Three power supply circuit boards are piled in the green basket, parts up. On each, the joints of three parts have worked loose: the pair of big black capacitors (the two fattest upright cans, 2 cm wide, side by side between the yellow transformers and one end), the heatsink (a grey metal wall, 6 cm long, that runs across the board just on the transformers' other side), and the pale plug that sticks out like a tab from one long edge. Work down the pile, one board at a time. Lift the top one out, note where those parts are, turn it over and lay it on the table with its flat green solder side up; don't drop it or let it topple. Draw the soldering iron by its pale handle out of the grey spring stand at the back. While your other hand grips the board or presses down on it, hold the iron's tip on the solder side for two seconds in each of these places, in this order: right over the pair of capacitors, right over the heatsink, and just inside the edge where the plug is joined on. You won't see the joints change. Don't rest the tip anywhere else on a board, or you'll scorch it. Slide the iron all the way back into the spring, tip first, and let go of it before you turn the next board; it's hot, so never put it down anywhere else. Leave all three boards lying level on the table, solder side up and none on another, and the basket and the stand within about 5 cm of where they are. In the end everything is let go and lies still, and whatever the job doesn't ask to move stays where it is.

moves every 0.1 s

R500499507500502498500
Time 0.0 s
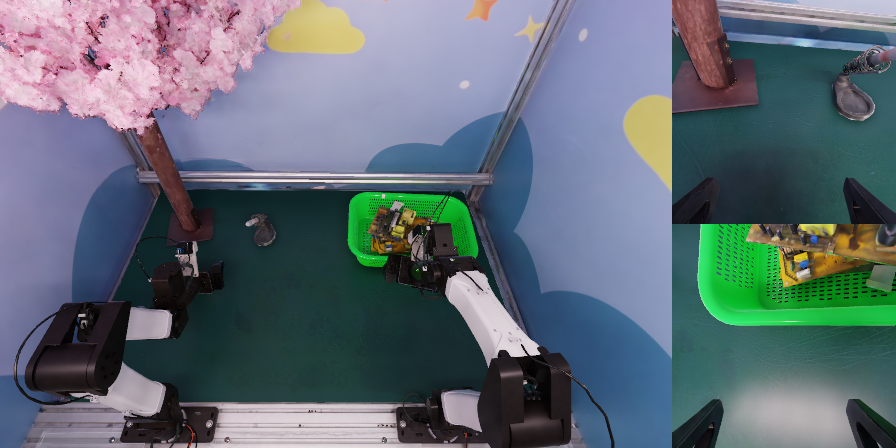C551 R546685362472584546594533497092 L412700378505543590600490499092

R501497515499504497500
R502494529499507494493
R503487541500510492493
R504484547501513490491
R505485547500514489494
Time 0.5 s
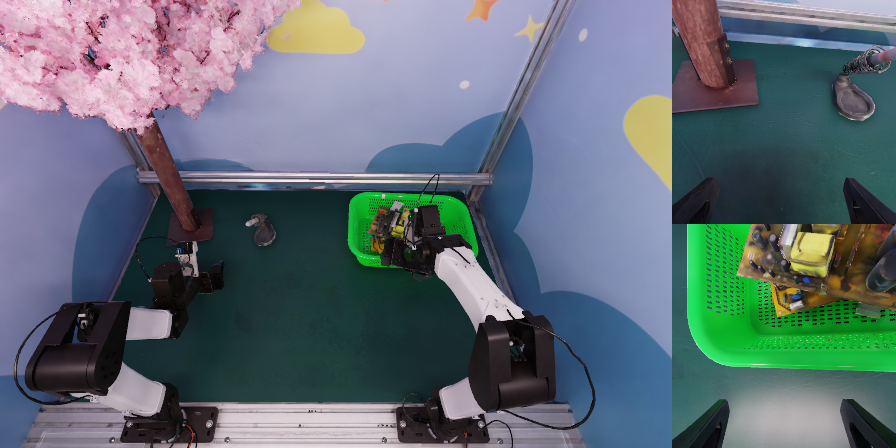C551 R545684374482587546596525489082 L412700378505543590600490499092

R507487545499515488492
R508489544498515488494
R509490542497516488492
R510491537497515488495
R509493525498512490500
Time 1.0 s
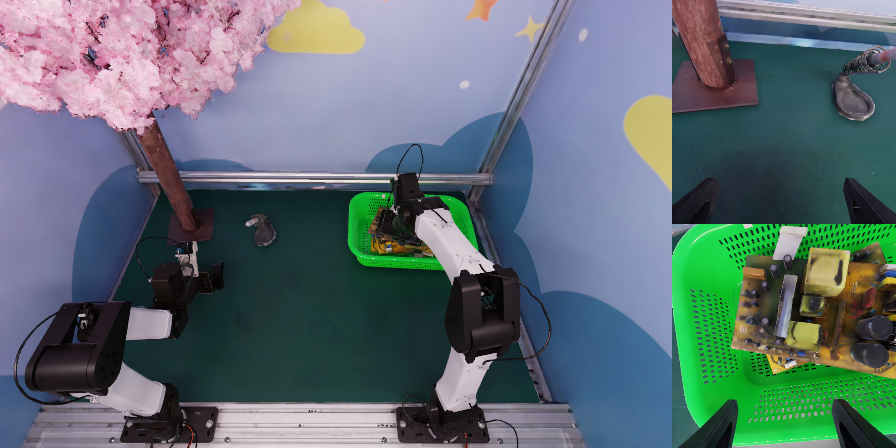C551 R546681393501589546596512474071 L412700378505543590600490499092

R509494518498511491494
R508495515497510492494
R506494518498509493500
R505495516498507494500
R505497510498506494500
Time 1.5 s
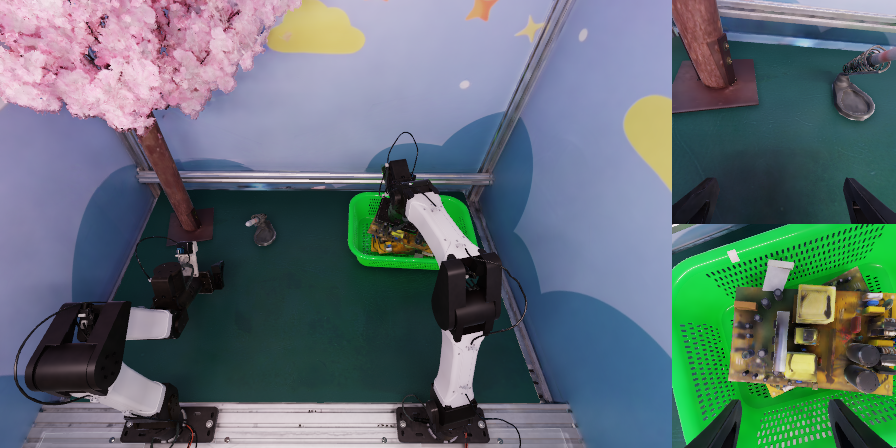C551 R548679401511589544594505466065 L412700378505543590600490499092

R505497508498505495500
R504497507499505495500
R504497508499505496500
R503497508499505496500
R503497508499504496500
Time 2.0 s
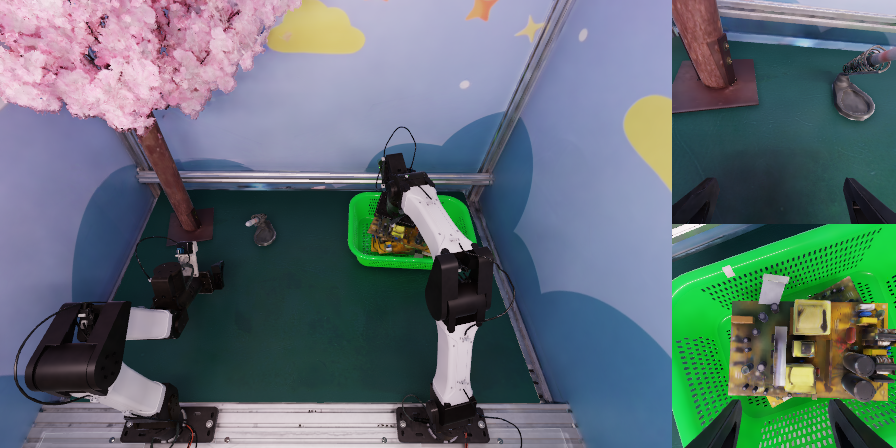C551 R549678404516589543592501462065 L412700378505543590600490499092

R502498505499503496500
R502499502499503497500
R502499500499502498500
R502499500
R502498501
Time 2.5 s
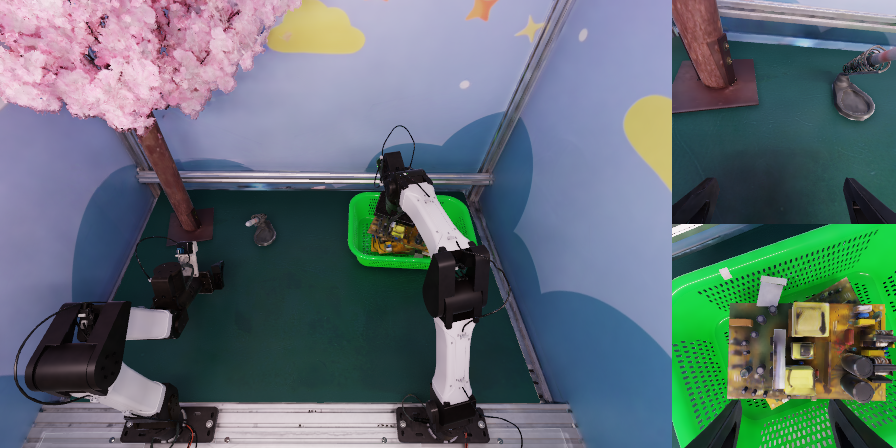C551 R549678405518589541592499461065 L412700378505543590600490499092

R502498502
R501499502
hold
hold
hold
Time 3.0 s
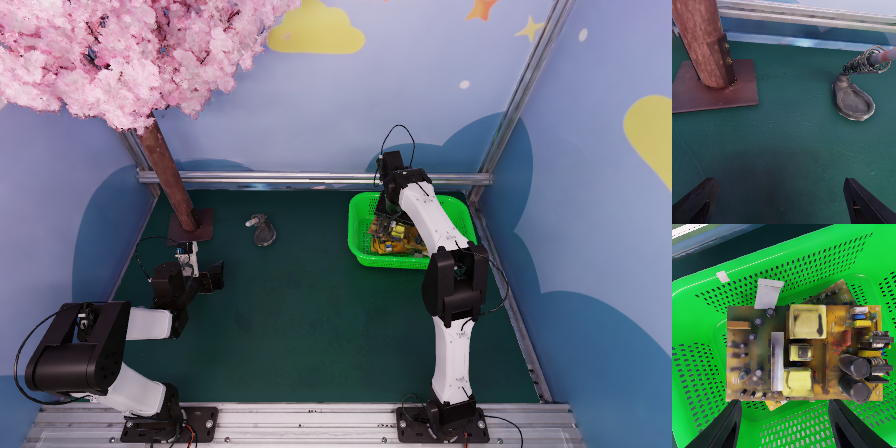C551 R549678405520589541592498460065 L412700378505543590600490499092

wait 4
R502504503
R503509506501500500500
R507518511
R509525515502499499500
R508524512
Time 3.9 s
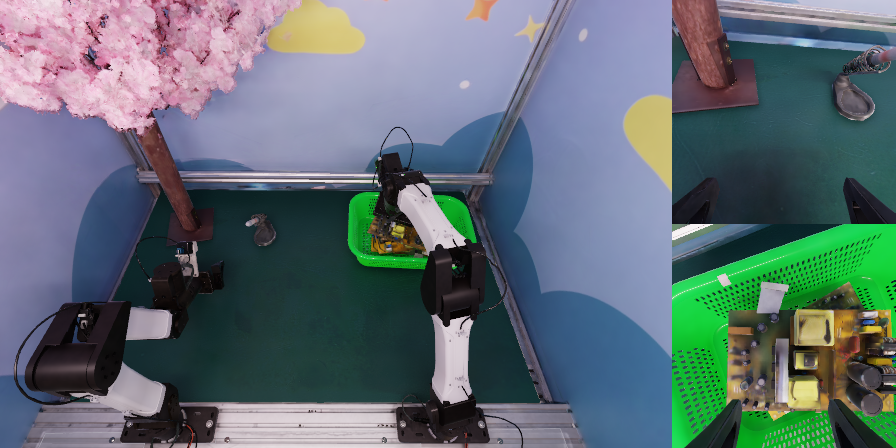C551 R549682407520589542592499460065 L412700378505543590600490499092

R509525512
R509521513
R509520513
R509518509
R508517507
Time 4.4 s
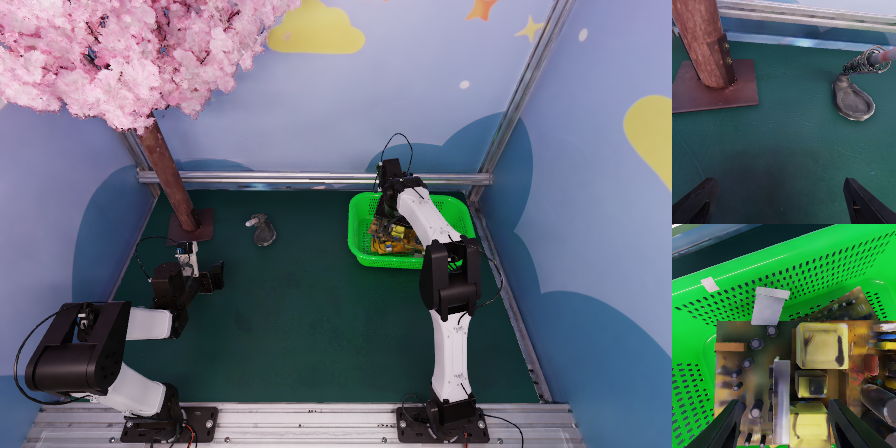C551 R551688411520588543592498460065 L412700378505543590600490499092

R507515506
R506515506
R507515505
R507515505
R507516505
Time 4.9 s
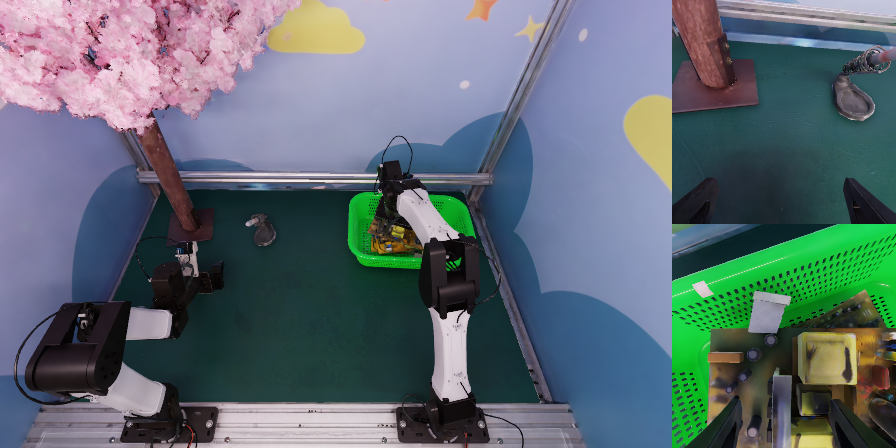C551 R551691413520588543592498460065 L412700378505543590600490499092

R506514503
R506513502
R505513500
R505513500
R505513499
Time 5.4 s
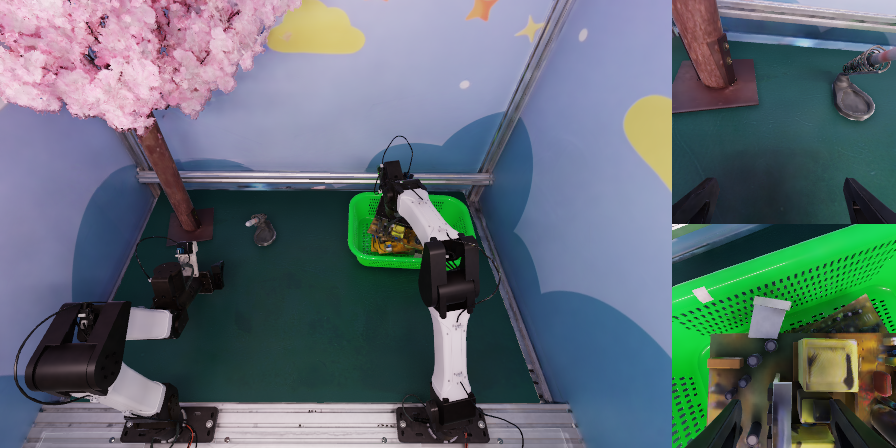C551 R552691414521587544592499460065 L412700378505543590600490499092

R505513499
R504513498
R503513497
R503512495497500501500
R502513494496500501500
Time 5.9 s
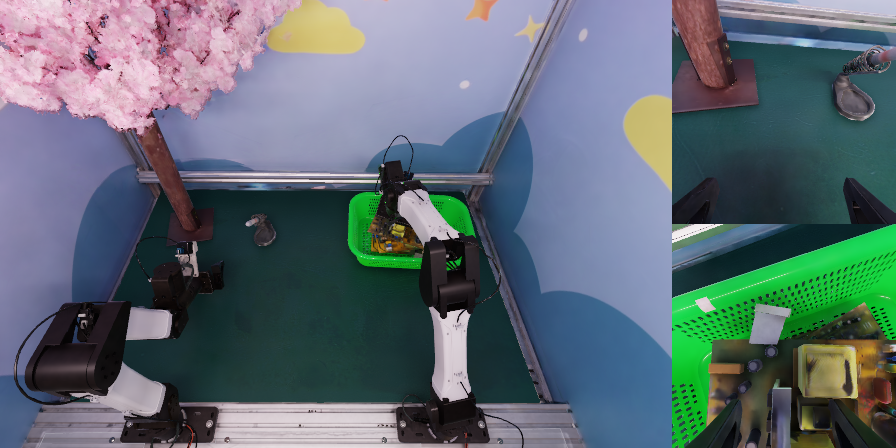C551 R552691416521586547592499460065 L412700378505543590600490499092

R503512492496500501500
R502512492495500501500
R502512491494500501500
R501512491494500501500
R501512491494501501500
R501508491494501501500
R502504491494500501500
R503498491494500501500
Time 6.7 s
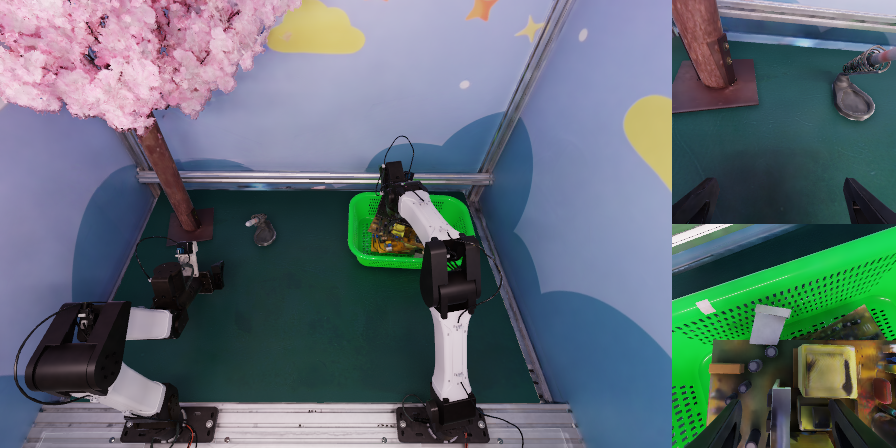C551 R553691416520586548592500461065 L412700378505543590600490499092

R504493493495500501500
R505492494496501500500
R505490497
R500481503
R498477506505499501500
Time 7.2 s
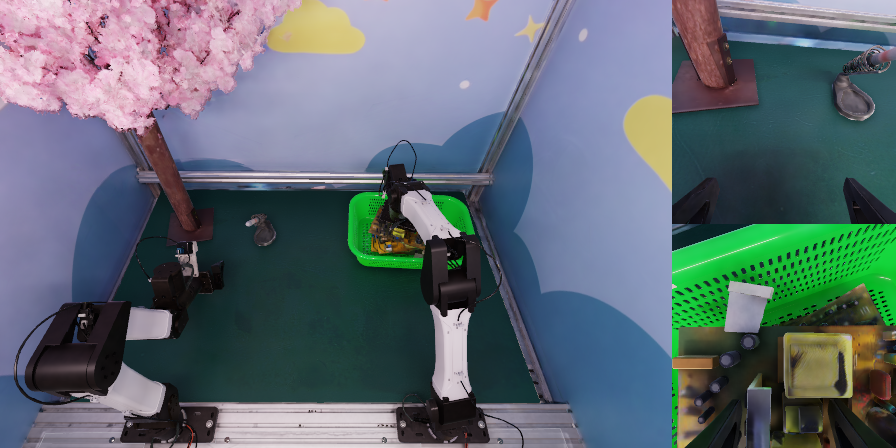C551 R555695412520590539592497460065 L412700378505543590600490499092

R498481506505499500500
R498484506505500500500
R498487506505500500500
R498489506505500500500
R499492506505500500500
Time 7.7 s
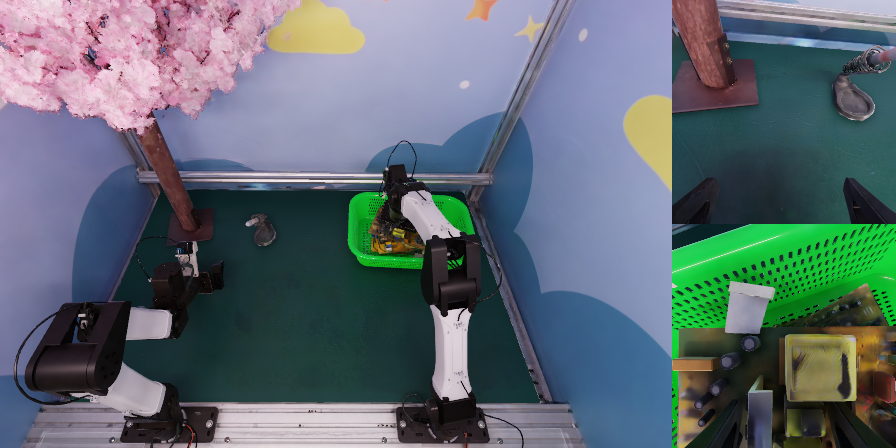C551 R555696413519590540592498460065 L412700378505543590600490499092

R499493506505500500500
R499492504504500499500
R499492503503500500500
R498492502
R498492502
R498492502
R498492502
R498492502
R498492502
R498492502
R498492502
R499493502
R499493502
R498493502
R499493502
R499493502
R499493502
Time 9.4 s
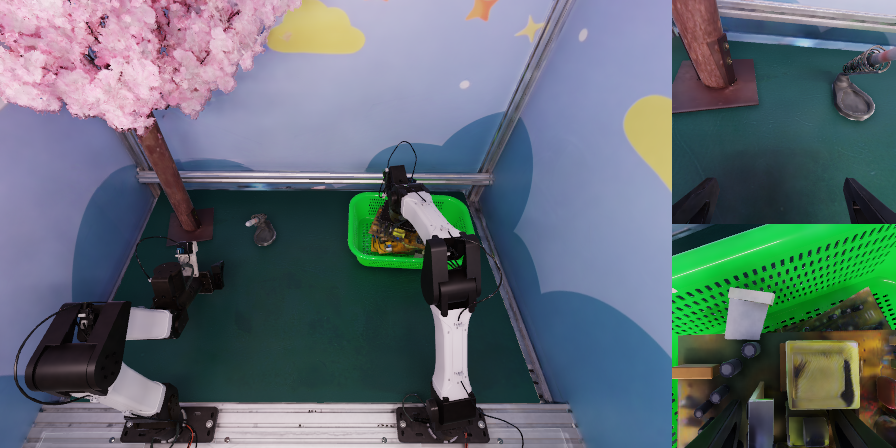C551 R555696414520589541592498460065 L412700378505543590600490499092

R499493502502500500460
R499493502502500500460
R499493502502500500460
R500494502502500500460
R500494502502500500460
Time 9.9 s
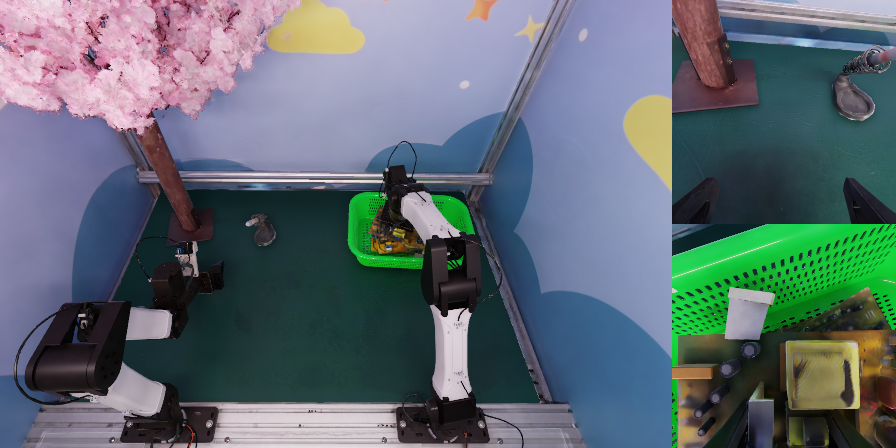C551 R555696414520589541592498460050 L412700378505543590600490499092

R500488502 L507493496499502497500
R500483501 L513486492498504493500
R501467499 L526471484496508487500
R502453498 L537460479495511482500
R501451494504497499490 L541462477492513480500
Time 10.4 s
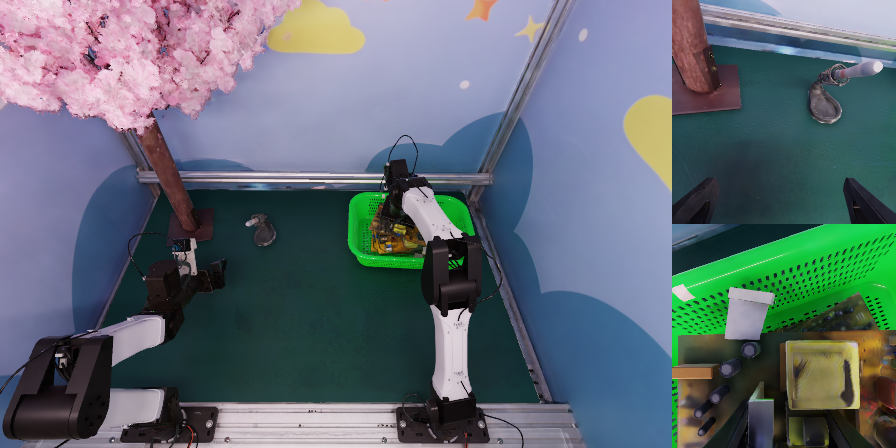C551 R555689414519589541592499461050 L419690374515541590598480493092

R499456488503494499490 L540469478490513480500
R498467483502492498490 L534482478488511482500
R494480480501487497490 L534486476487511482500
R491493477500483496490 L536482475488512481500
R489500480500483496490 L532479479491510483500
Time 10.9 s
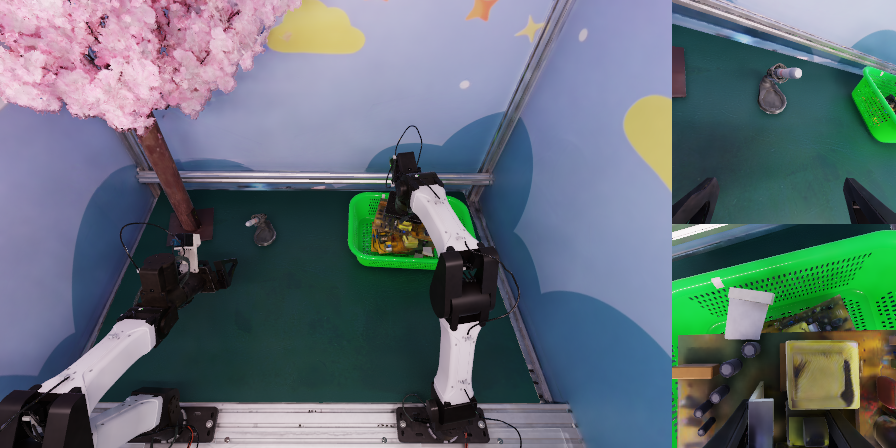C551 R554679405516588544596498471050 L432680367536544582589459483092

R484498484503480497490 L534476479492511483500
R482495486506477497490 L535477478492511482500
R484494489507480498490 L530480481493510484500
R483491488507479498490 L532478480494510483500
R481491488508476498490 L534477479494511481500
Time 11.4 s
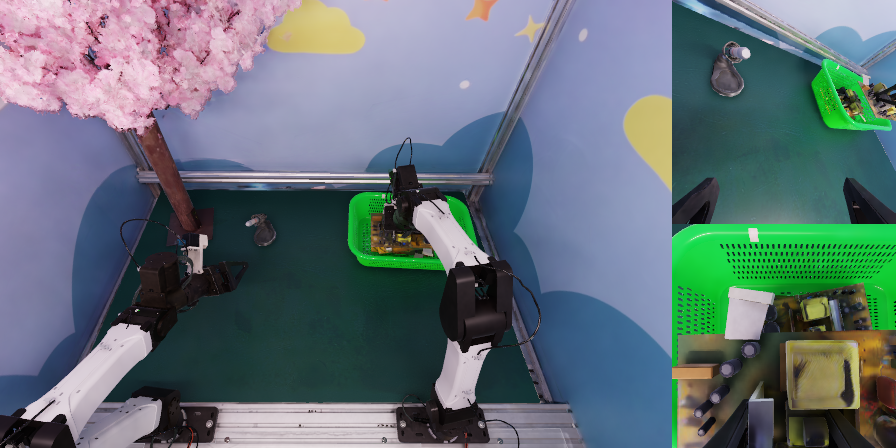C551 R549679396507588547600496494050 L443674359554543573577441478092

R484494491507480498490 L529479483496509484500
R482495488507478497490 L530479482496510483486
R480495487507476497490 L533481480495511481486
R477496480507473497490 L539482476495513479483
R475495478507471497490 L541485475495513477489
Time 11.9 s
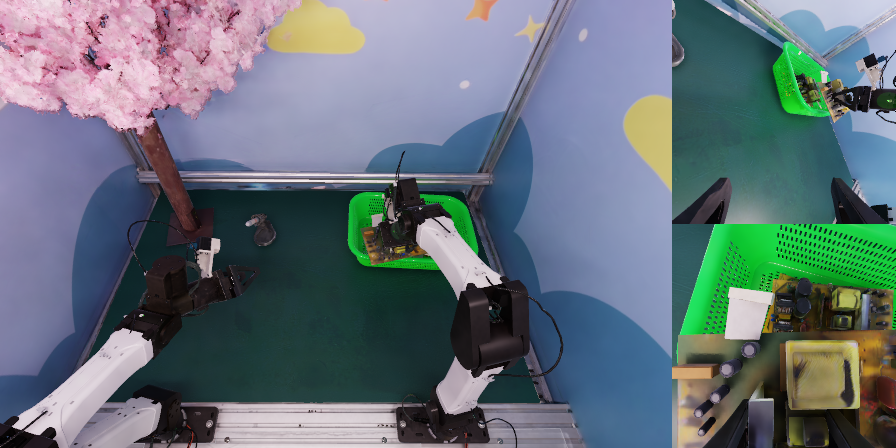C551 R543678386496587549598493521050 L456670352571535561559424474072

R475494478508470498490 L540491474494513477484
R475494479508469498490 L539492476495512477489
R475496478508469498490 L538493478496512476484
R474497477507469498490 L538494479496512476489
R473497476507469498490 L538493479497512475484
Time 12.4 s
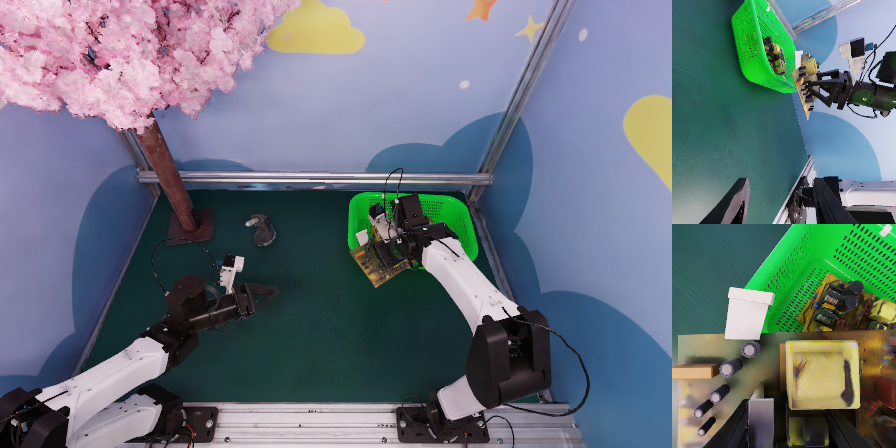C551 R536677374482585549585488552050 L471675341586522545535409478046

R473497476507469498490 L538489479498511474489
R473498474507468498490 L531483483501509477489
R473499473506468498490 L523477488503506479494
R473500471505468498490 L512471496506503483500
R474501470504468498490 L505475499506501488500
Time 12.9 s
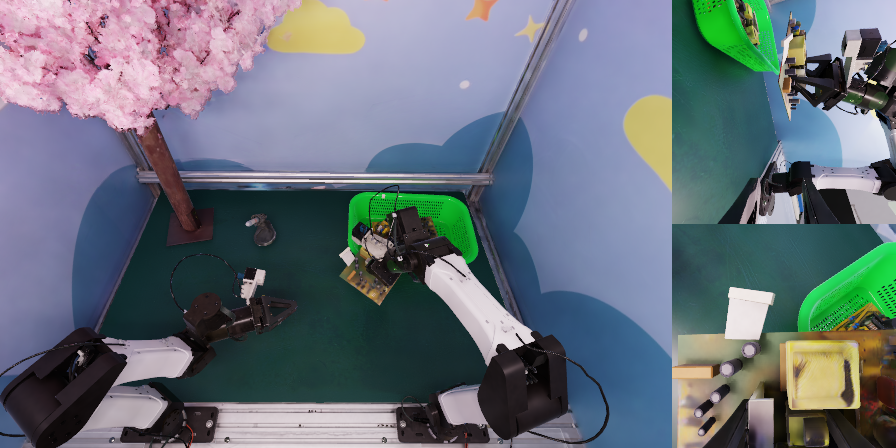C551 R528675363468583545561481577050 L482676335594506534514403481032

R474502467504468498490 L501480500505500492500
R475503466503469498490 L500487499504500495500
R474503465503469498490 L500493499502500497500
R475503466502469498490 L500496499
R475504465502468498490
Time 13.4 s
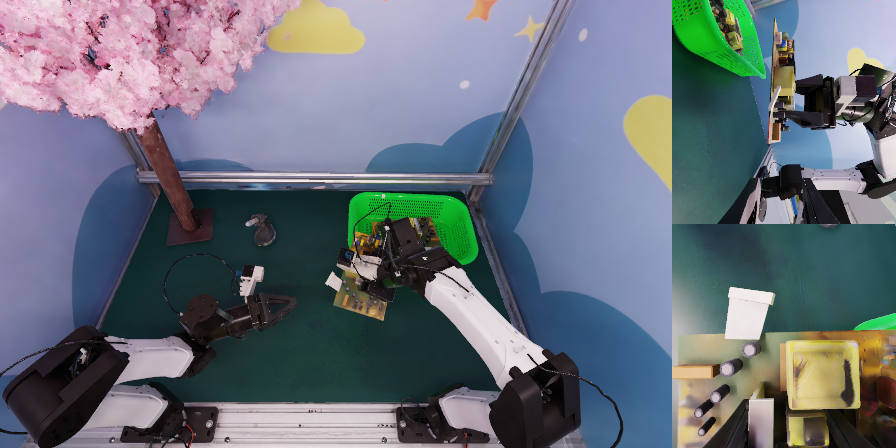C551 R519674351458583535529475593050 L482672335594500534508403477032

R476504464502468498490
R476505463501468499490
R478504465501470499490
R483505473500477500490
R485504476500480500490
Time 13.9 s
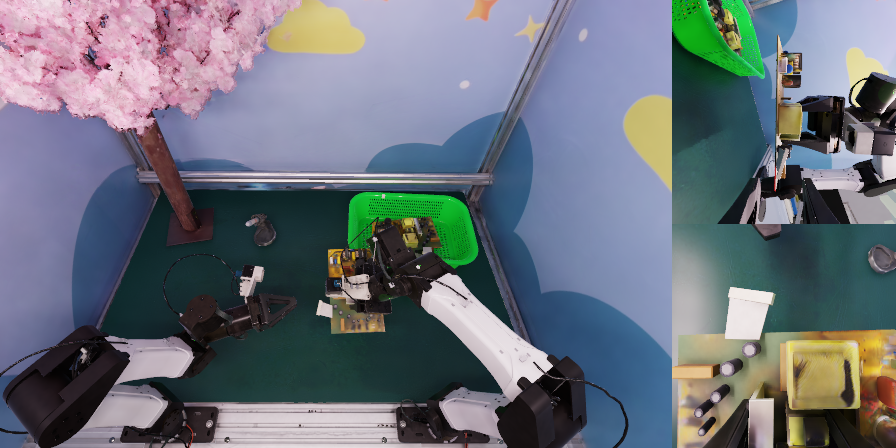C551 R513674339452585523497472596050 L482672335594499534508403477032

R486503479500483501490
R486503480499483501490
R487503482499485501490
R488503484498487501490
R488502486498489502490
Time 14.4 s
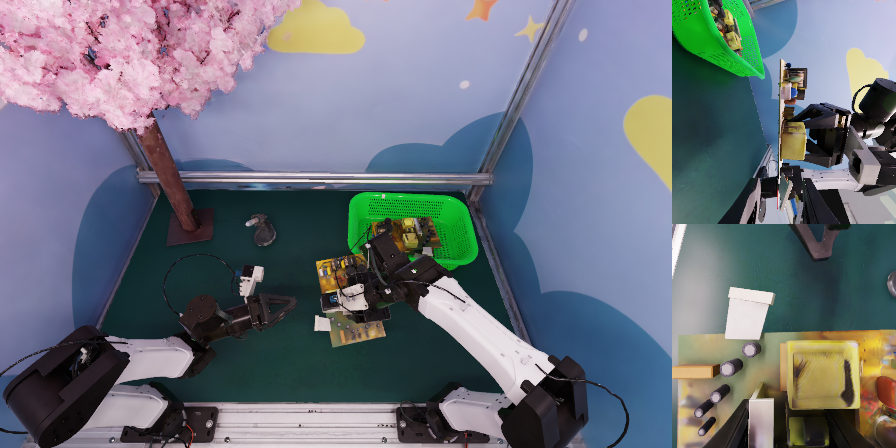C551 R510675334451586517481471594050 L482672335594499534508403477032

R488501487498489502490
R488501488499489502490
R488500488499489503490
R489499491498492503490
R491499494498494503490
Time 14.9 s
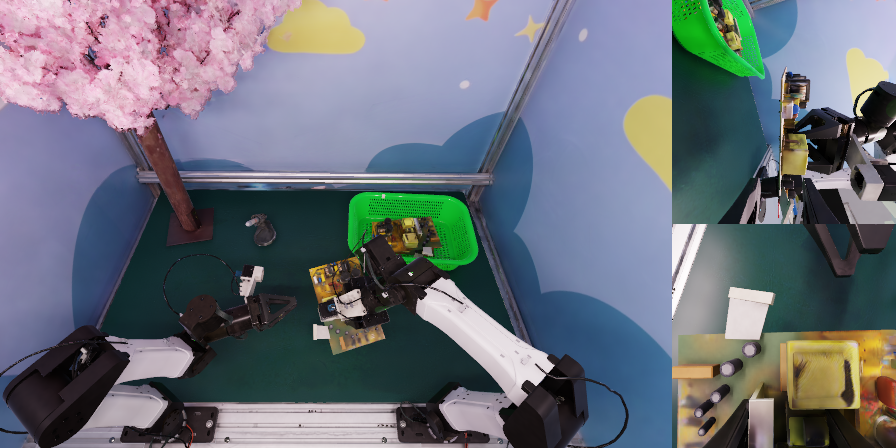C551 R508675331451586513474471592050 L482672335594499534508403477032

R492499495498495503490
R492499496498496504490
R492499496498496504490
R492499496498496504490
R493499497498497503490
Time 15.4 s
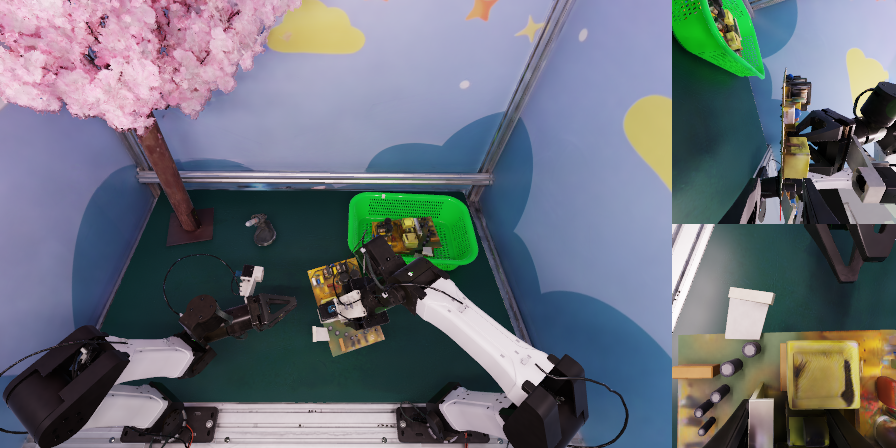C551 R508675330450586511472471592050 L482672335594499534508403477032

R494500499499498502490
R495500500
R497501502
R498501503
R499500503
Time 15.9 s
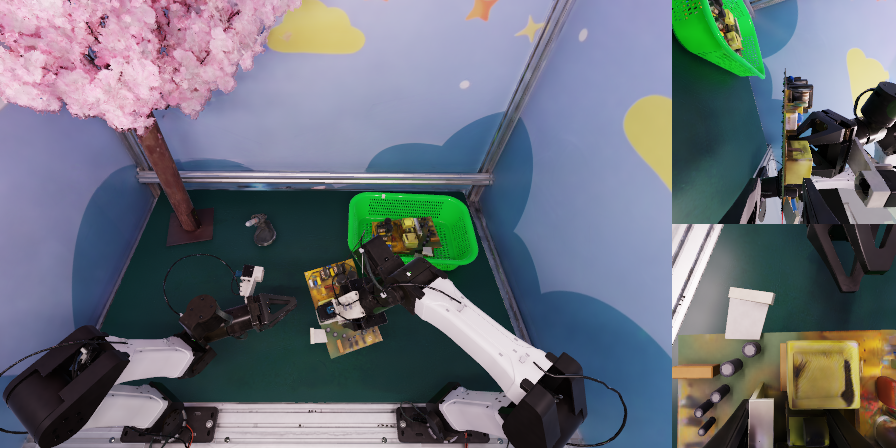C551 R506675329448585509471472591050 L482672335594500534508403477032

R500500502
hold
hold
L507500503
L514500506
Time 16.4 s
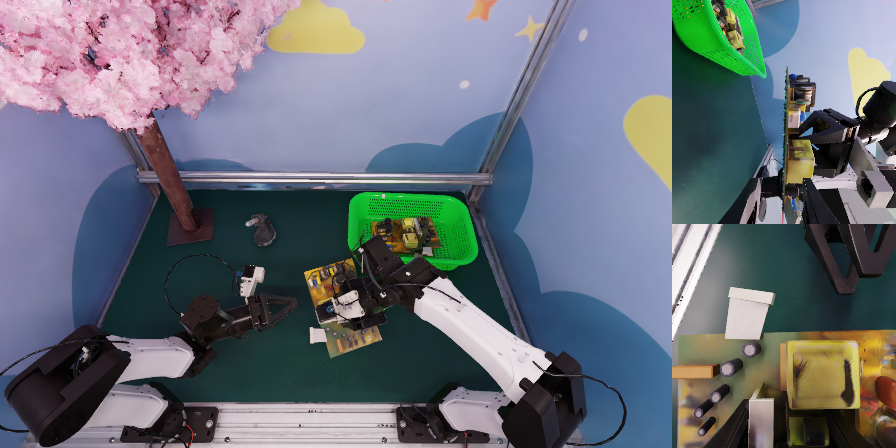C551 R506675329448585510471472591050 L483673335594501534509403479032

L521497509
L523489513503498498500
L521486514505498497500
L516488513504497497500
L513488511504497497500
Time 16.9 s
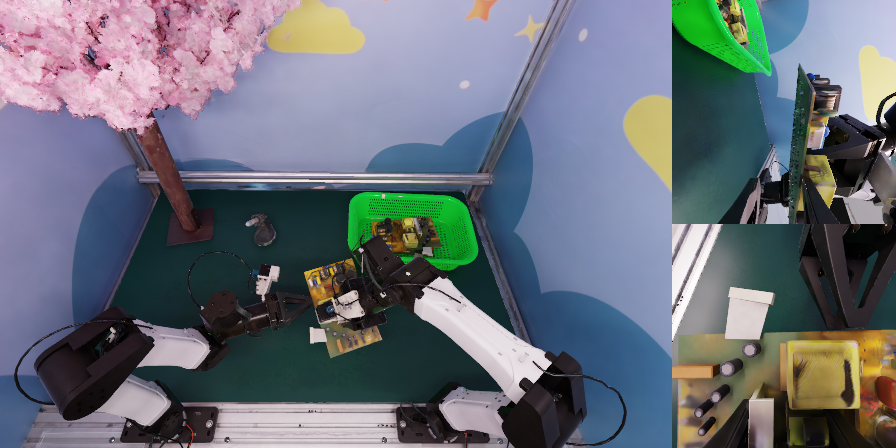C551 R506675329448585510471472591050 L491675337594504533511402481032

L511487509504498497500
L511486509505499497500
L510487509504499497500
L510488508504499497500
L511487507504499497500
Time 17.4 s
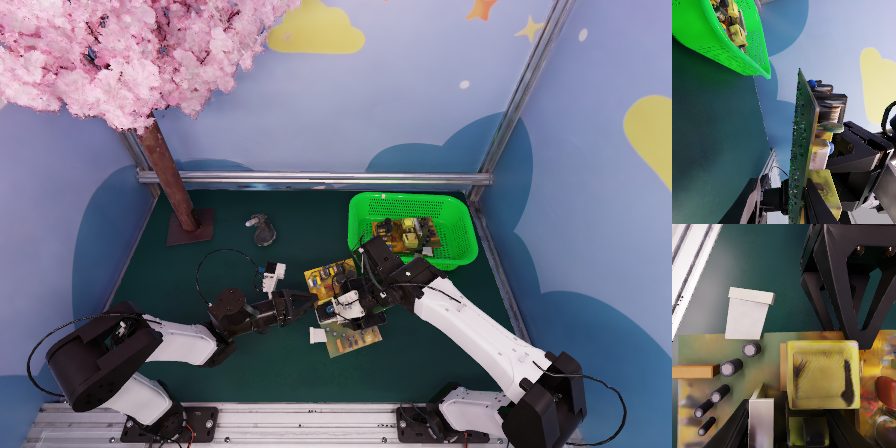C551 R506675329448585510471472591050 L495675339594504534511402481032

L508488507504499497500
L505487506504499497468
L503488505504499497468
L501494505502499499489
R498498500 L500498505
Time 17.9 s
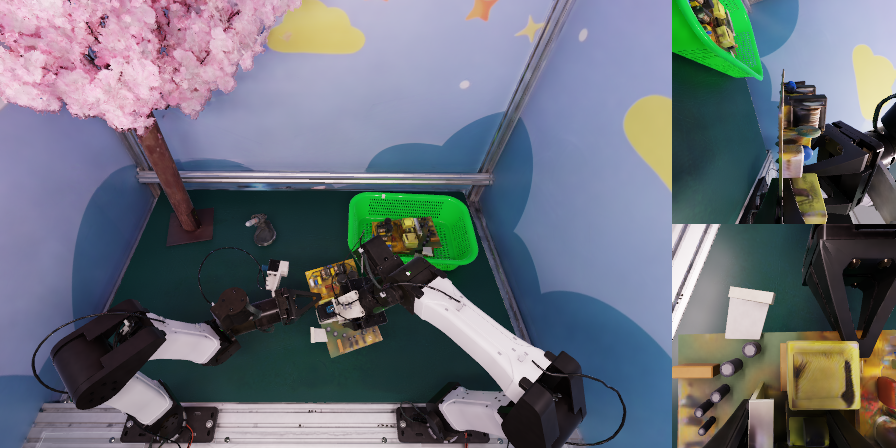C551 R507675329449585510471472592050 L497672339594500533508403476002

R499498500 L500498505
R499498500 L501498504
R499498500 L501498504
R499498500 L500498504
R498498500 L500498504
R498498500 L500499504
R498498500 L500499503
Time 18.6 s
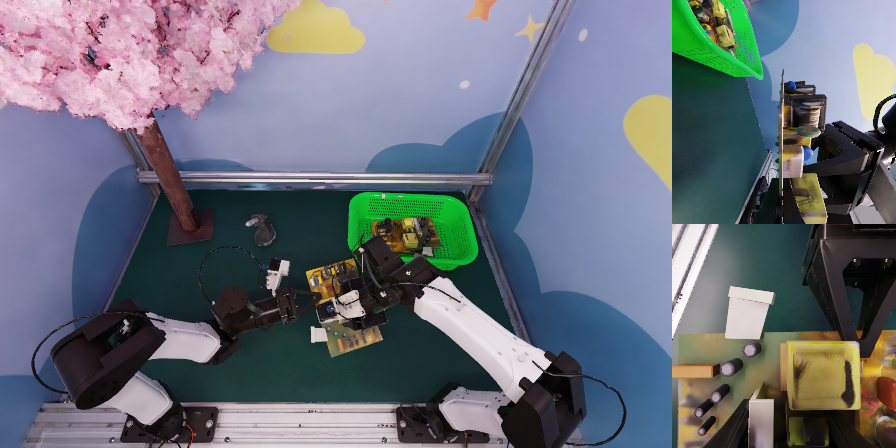C551 R507675330449585510472472592050 L497672339594500533508403476002

R498498500 L500499503
R498498499 L499499503
R498498499 L499499503
R498498499 L500499503
R498499499 L500499503
R498499499 L499499502
R498499499 L499499502
R498499499 L499500502
R498499499 L499500502
R498499500 L499499502
R498499499 L499500502
R498499500500499501514 L499500502
R498499500500499501514 L499500502
R498499500500499501512 L499500502
R501503497 L502494495504502499499
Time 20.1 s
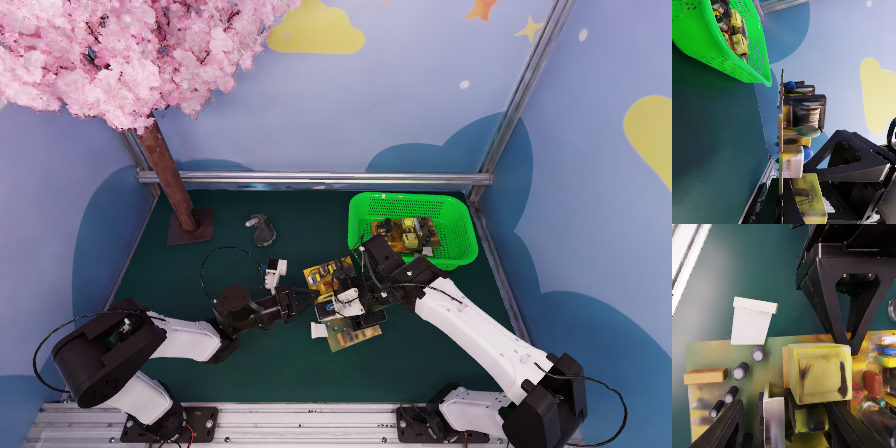C551 R506674331448584513472468591062 L496674342592503538511402483002

R502505495496499499500 L504491491506505498499
R502505494496499499500 L504491492506505498499
R507497493496499499500 L503491493506504498499
R512489493496499499500 L503491493506504498499
R522481494495504499500 L502491494506503498499
R533479495495509498500 L502494495504503499499
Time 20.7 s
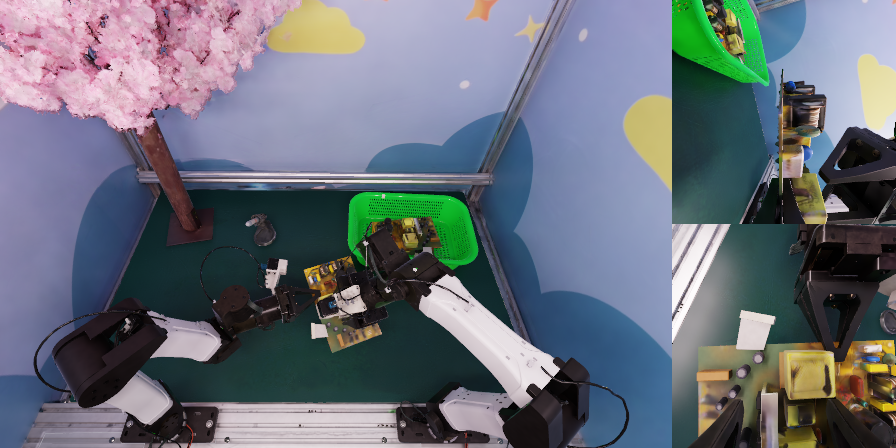C551 R506667330442581511471467590062 L496673341593502537510403480002

R548493497491518493500 L501494496514502503499
R556508498488525489500 L501494497524502507499
R557518498485528487486 L501495497541501514499
R557521498483531487486 L500495498554501519499
R558522498482533487487 L500495498565500523499
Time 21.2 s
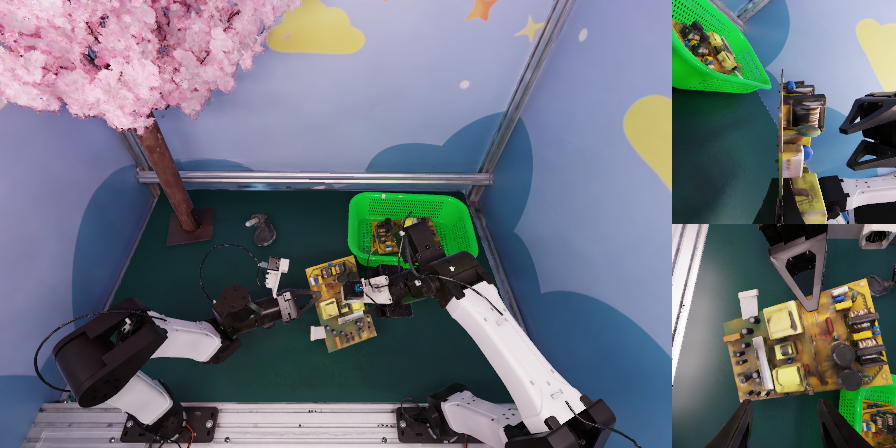C551 R520661332444581519494473596047 L496674341593502536523420444002

R559523497482533487494 L500495499572500526499
R560523496481533487491 L500495499577500527499
R560523495481533487494 L500495499579500528499
R560523494481533487491 L500495499574500526499
R559521493481533487494 L500496499568500524499
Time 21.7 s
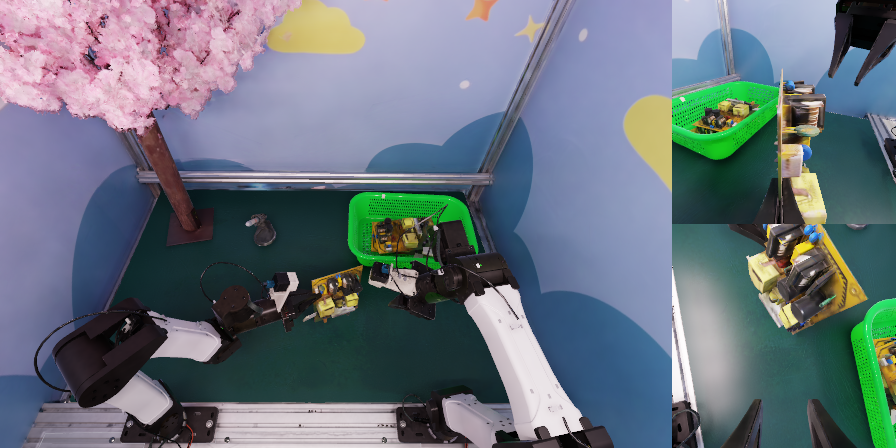C551 R536663334453584526527486595033 L496674341594502535535502406002

R559519492481533487491 L507499498552501518499
R559517491481533488494 L514502496537503512499
R559516491481533488491 L525505495530506509499
R558518490480533488494 L531506496528507508499
R557518489478532489491 L534504496528508508499
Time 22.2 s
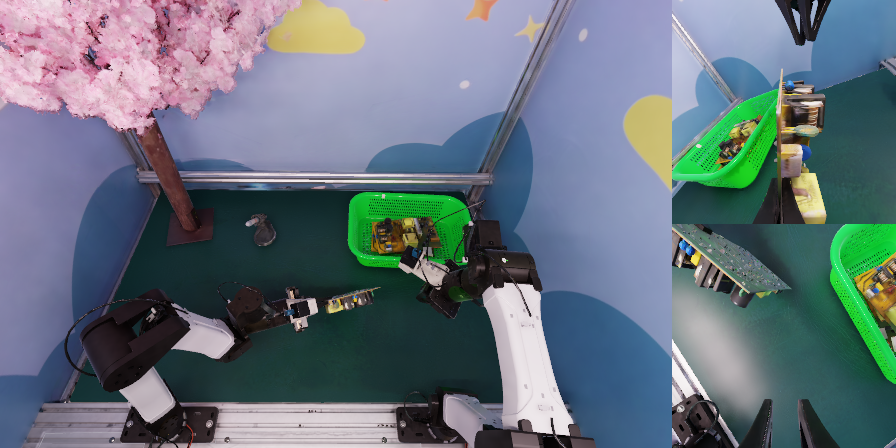C551 R552663336465588531558495581019 L504678340596503529524548415002

R557518488478532489494 L534504495528508507499
R557517487478532490492 L534505494528509507499
R556516485478532490495 L534509493527509508499
R556516484477532491495 L534511493527509509499
R555515483477532492500 L534512493526509510499
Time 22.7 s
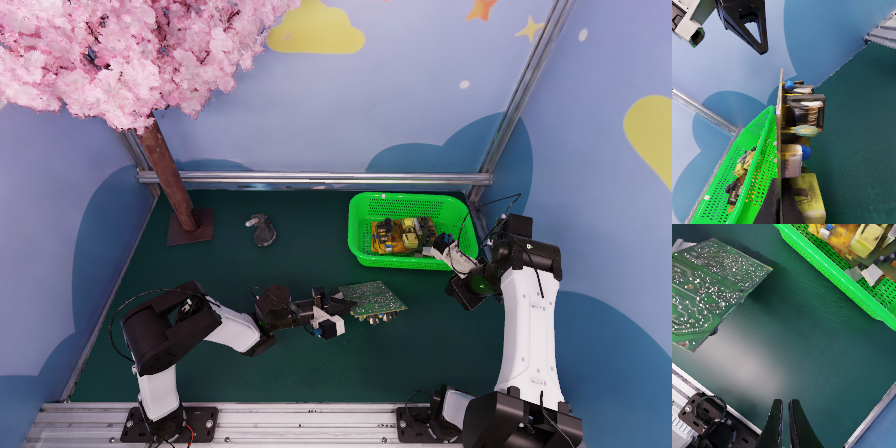C551 R569663339477593530582502557006 L519681338598504518509576435002

R548515481478529492493 L534515493525509510499
R541515479479525493500 L534519494525509511499
R529514478482517493500 L534522493524509512499
R522514478484513494500 L534522493524509513499
R517513477485509494500 L534521493524509513499
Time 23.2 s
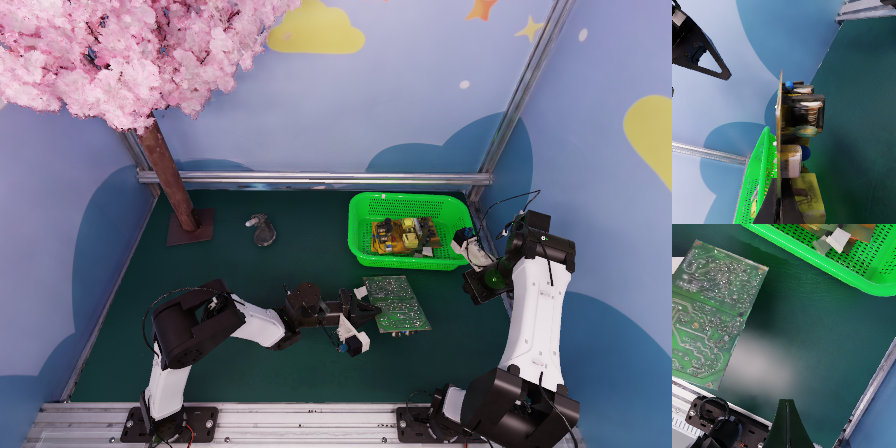C551 R577664340483594528591504542000 L534685336599510509494593463002

R516513478485508494500 L533522493524509513499
R516513478485508494500 L531525493523508513499
R516513478485507494500 L528529493521508513499
R514512481487506494500 L517525496514505510499
R511509485490504495500 L511526499510503509499
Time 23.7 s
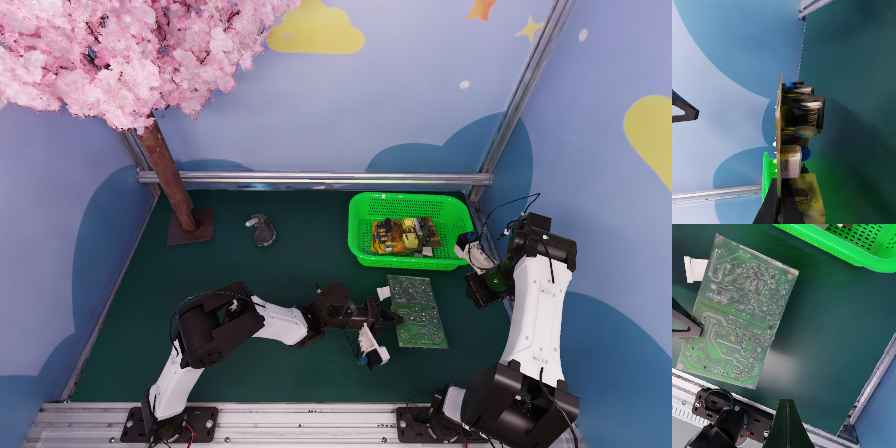C551 R579666336485597521593506537000 L546691333598519501482598491002

R509506489493502495500 L507525500507502507499
R506505493496501497500 L508523501506502506499
R504504496498500498500 L505517502504501504499
R502503498 L503514500502501503499
R500502499 L502511500
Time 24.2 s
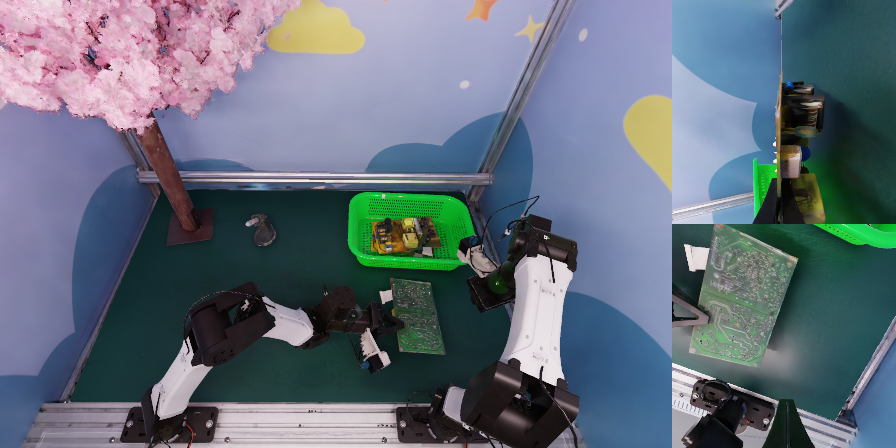C551 R581667334489598516594504534000 L548699333597524501476597498002

L502511500
L502509500
L502507500
L503505501501500499499
L503503501
